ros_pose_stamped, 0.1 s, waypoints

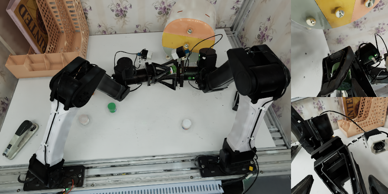R 358 -105 119, 19 97 -12, 95 -22 -24, 88. L 374 -129 110, 15 -99 2, -22 -2 97, 30. Camera -122 -8 718, 53 -3 -85, -7 -100 -1
right_pose: {position: {x: 0.3583, y: -0.1046, z: 0.1185}, orientation: {x: -0.632, y: -0.399, z: -0.457, w: 0.482}}
right_gripper: {position: 0.0876}
left_pose: {position: {x: 0.3742, y: -0.1292, z: 0.1104}, orientation: {x: 0.700, y: -0.028, z: 0.132, w: 0.701}}
left_gripper: {position: 0.0297}

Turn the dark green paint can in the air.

right_pose: {position: {x: 0.3583, y: -0.1045, z: 0.1183}, orientation: {x: -0.628, y: -0.404, z: -0.458, w: 0.482}}
right_gripper: {position: 0.0882}
left_pose: {position: {x: 0.3641, y: -0.1222, z: 0.1185}, orientation: {x: 0.701, y: 0.043, z: 0.063, w: 0.709}}
left_gripper: {position: 0.0000}
